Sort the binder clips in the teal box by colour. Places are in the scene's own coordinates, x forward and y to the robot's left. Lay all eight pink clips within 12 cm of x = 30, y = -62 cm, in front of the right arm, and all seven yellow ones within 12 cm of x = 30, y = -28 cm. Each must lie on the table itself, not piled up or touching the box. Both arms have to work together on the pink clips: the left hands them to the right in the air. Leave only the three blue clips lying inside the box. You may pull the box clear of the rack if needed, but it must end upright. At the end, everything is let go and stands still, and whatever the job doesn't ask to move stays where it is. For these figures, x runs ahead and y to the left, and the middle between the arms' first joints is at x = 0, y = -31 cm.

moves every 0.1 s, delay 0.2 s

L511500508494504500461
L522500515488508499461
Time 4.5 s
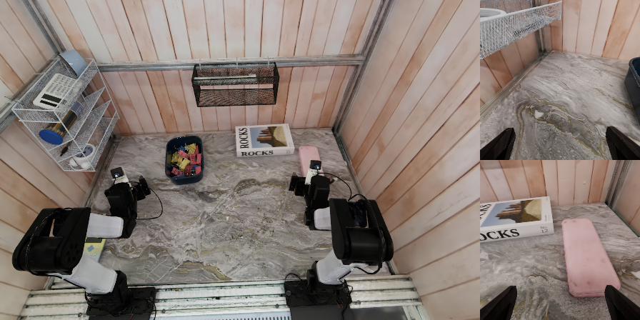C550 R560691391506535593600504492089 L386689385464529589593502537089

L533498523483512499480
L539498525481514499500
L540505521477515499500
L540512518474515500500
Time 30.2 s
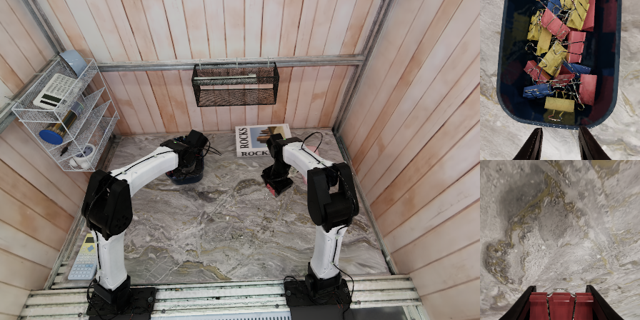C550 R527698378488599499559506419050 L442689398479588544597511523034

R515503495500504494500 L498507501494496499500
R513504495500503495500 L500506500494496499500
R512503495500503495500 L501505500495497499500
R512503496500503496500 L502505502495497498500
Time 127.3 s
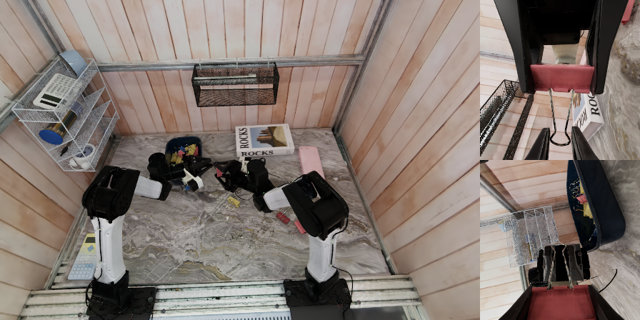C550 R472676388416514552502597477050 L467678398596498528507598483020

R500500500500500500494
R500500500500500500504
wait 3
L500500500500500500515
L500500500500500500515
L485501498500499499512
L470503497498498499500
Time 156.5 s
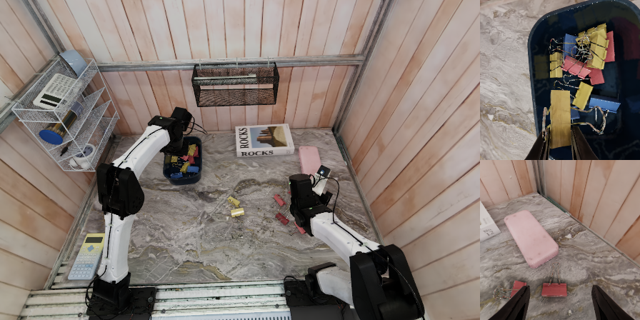C550 R567682371555545570579498439062 L428683415476590537597526501020

hold
L508503489501504502490
L516504476502507505490
L517501475503508505490
L522486478508509504490
L522479482511509504490
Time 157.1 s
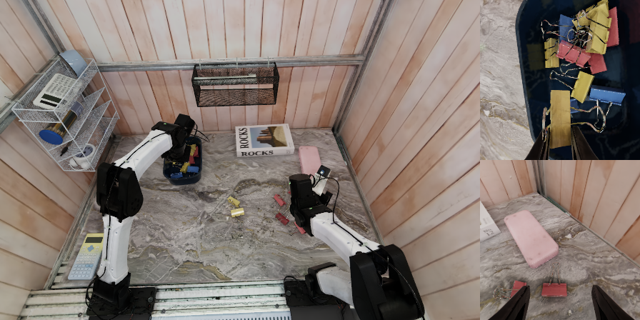C550 R567682371555545570579498439062 L430690409473590533596529497020

L520481476510509505490
L522484472510510507490
L522485471510510508490
L519485473510509508490
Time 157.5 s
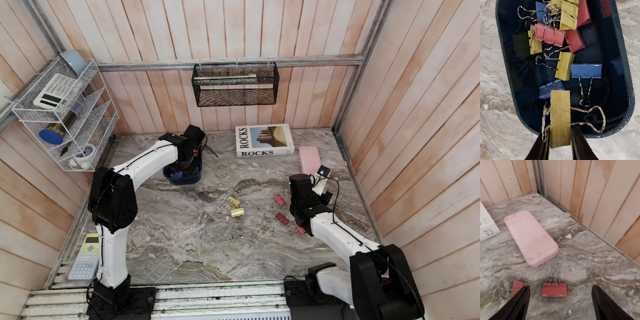C550 R567682371555545570579498439062 L437689399472588540593535488020

L519484474510509508490
L518485473510508508490
L517486472509508508490
L517490471509507507490
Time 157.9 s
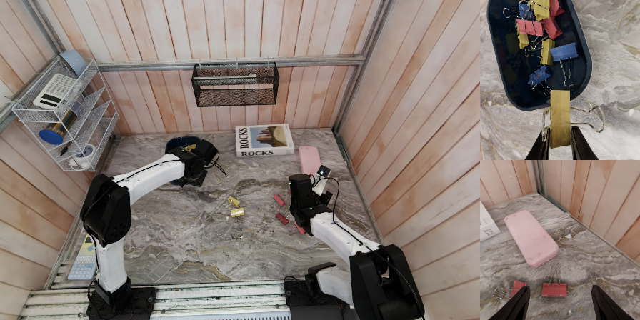C550 R567682371555545570579498439062 L445688388470583548587544479020

L516493470508507507490
L516496469508506506490
L517497468508507506490
L517498468507507506490
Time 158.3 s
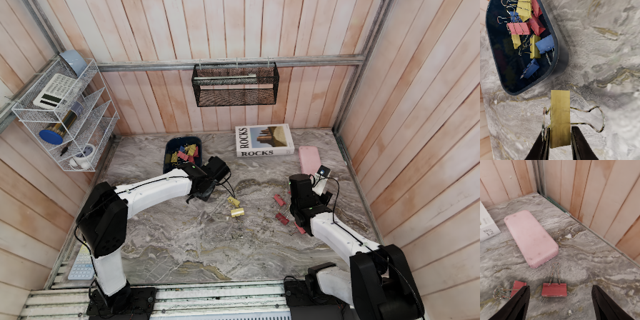C550 R567682371555545570579498439062 L453689376469578555580552470020

L516498469507506506490
L516499469507506506490
L514501467507506507490
L513503466506507508490
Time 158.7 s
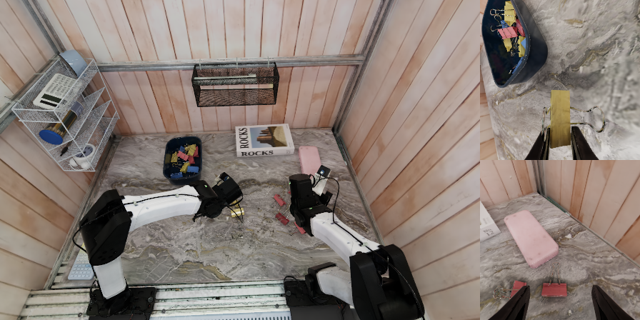C550 R567682371555545570579498439062 L461691365471574561573559464020

L514505468505507508490
L516508469505507508490
L517513470504508509490
L509511479504505508490
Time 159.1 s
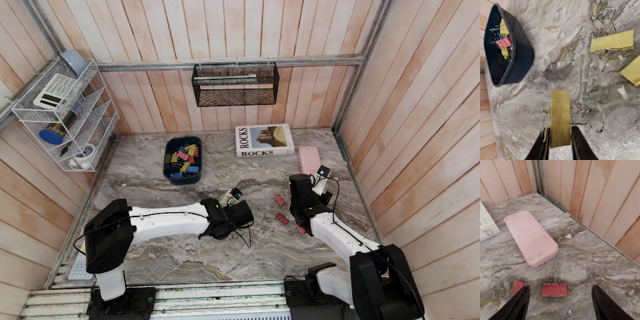C550 R567682371555545570579498439062 L470692354475569568566563459020

L507515482503504507490
L507520483503504507490
L506523484503504507490
L503526487502503506490
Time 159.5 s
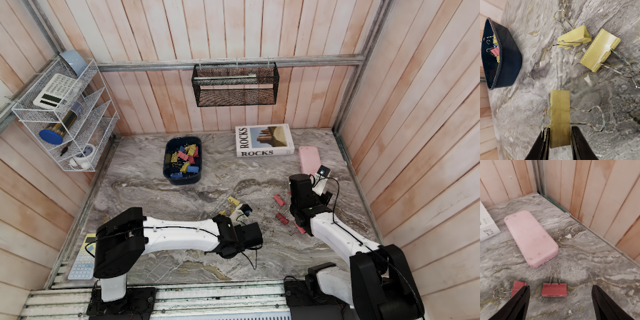C550 R567682371555545570579498439062 L476696345478567571559567455020

L498527493502501505490
L494522498502499505490
L493518500502499505490
L494510500502499503490
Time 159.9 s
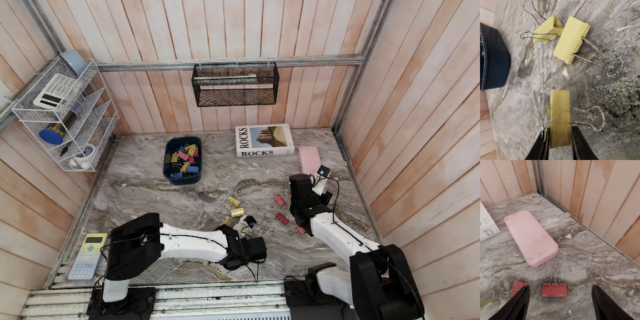C550 R567682371555545570579498439062 L478704341478566572554569453020

L495504500502500503490
L495502501502500503490
L495502501502500503490
L495501501502500503514
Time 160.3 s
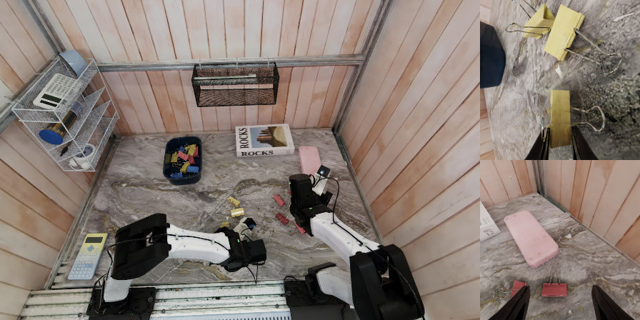C550 R567682371555545570579498439062 L478707340477566572554570453020

L494501500502500504514
L495484496502500503511
L497468491501500503500
L492464505499498499500
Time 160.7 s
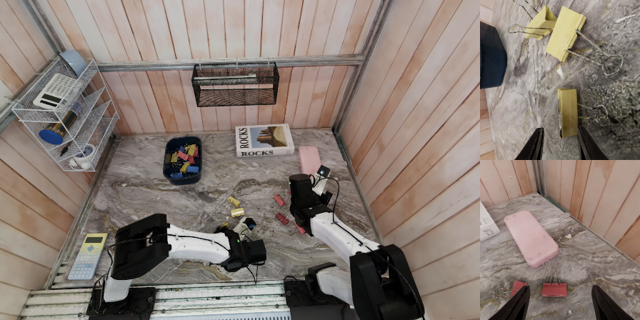C550 R567682371555545570579498439062 L478707341477565573554571454032

L489461521498495493500
L484463534497494490500
L486475527497495492500
L489485525496497493505
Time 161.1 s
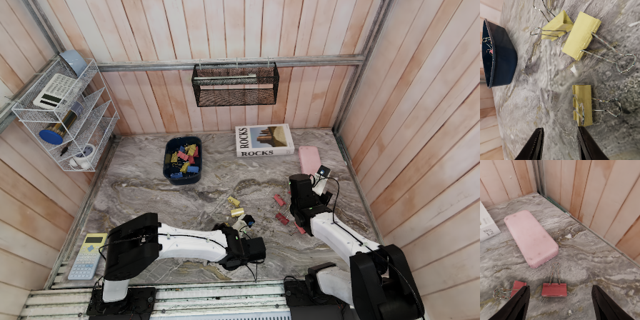C550 R567682371555545570579498439062 L475699343475564573555571456032

L491490525494499492505
L488488533494498490500
L491486528495498490500
L494485528496499489500
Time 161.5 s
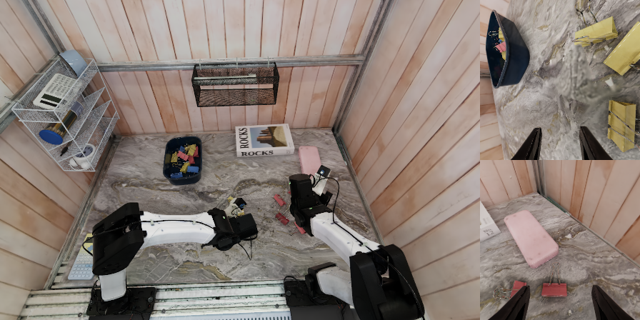C550 R567682371555545570579498439062 L469695352473567570561567459036

L496488529496500489500
L494487535496499487500
L495487529497499488500
L498486530497500487500
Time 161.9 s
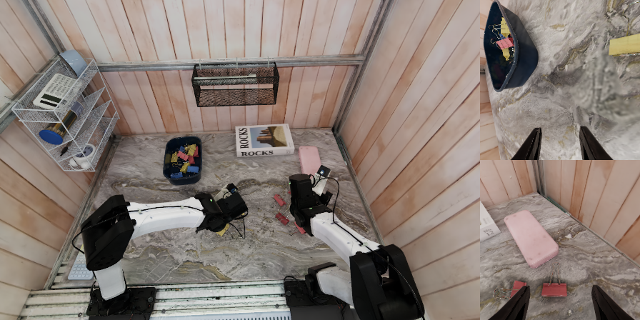C550 R567682371555545570579498439062 L464693362474570566567562460036

L499485533498500486500
L498483540498499484500
L501482535500500486500
L502484535500500486500
